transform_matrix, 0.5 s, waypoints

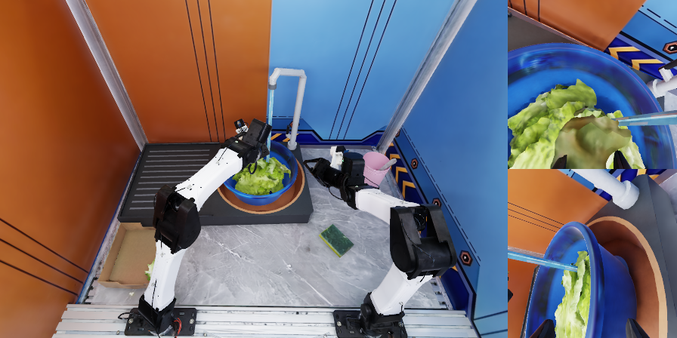R 479 -171 169, 73 58 -36, 5 -58 -82, 51. L 515 39 216, 73 -6 -68, 26 -90 36, 31. Camera -121 31 860, 65 1 -76, 1 -100 0
right matrix: 0.681 0.048 0.731 0.479 -0.579 -0.576 0.577 -0.171 0.449 -0.816 -0.365 0.169; gripper: 0.051
left matrix: 0.630 0.261 0.731 0.515 0.437 -0.897 -0.057 0.039 0.641 0.356 -0.680 0.216; gripper: 0.031

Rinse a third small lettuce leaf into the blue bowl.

right matrix: 0.682 0.048 0.730 0.479 -0.578 -0.576 0.578 -0.170 0.448 -0.816 -0.365 0.169
left matrix: 0.617 0.123 0.777 0.546 0.384 -0.909 -0.162 -0.004 0.686 0.398 -0.608 0.238; gripper: 0.029
